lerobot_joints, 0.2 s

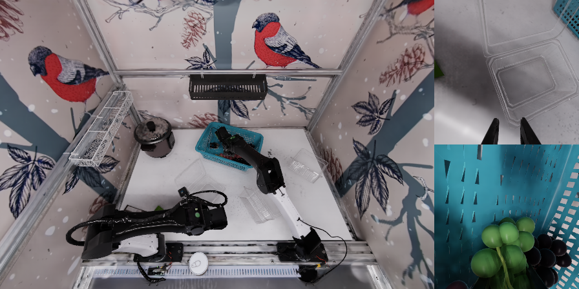R joints 34 155 143 -52 26 -54, 548 -28 37, 58 -14 -80, 80 -11 59, 28. L joints -75 72 48 -66 -39 -107, 152 148 126, 62 16 -77, 47 -86 20, 19. Camera -126 53 880, 64 0 -77, 0 -100 0
{"right_j1.pos": 34.1, "right_j2.pos": 154.9, "right_j3.pos": 143.2, "right_j4.pos": -52.0, "right_j5.pos": 25.9, "right_j6.pos": -54.3, "right_grip.pos": 31, "left_j1.pos": -75.1, "left_j2.pos": 71.9, "left_j3.pos": 48.2, "left_j4.pos": -65.9, "left_j5.pos": -38.8, "left_j6.pos": -107.4, "left_grip.pos": 21}

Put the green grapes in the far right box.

{"right_j1.pos": 34.1, "right_j2.pos": 154.1, "right_j3.pos": 142.5, "right_j4.pos": -51.8, "right_j5.pos": 25.4, "right_j6.pos": -54.6, "right_grip.pos": 24, "left_j1.pos": -75.1, "left_j2.pos": 71.9, "left_j3.pos": 48.2, "left_j4.pos": -65.9, "left_j5.pos": -38.8, "left_j6.pos": -107.4, "left_grip.pos": 22}
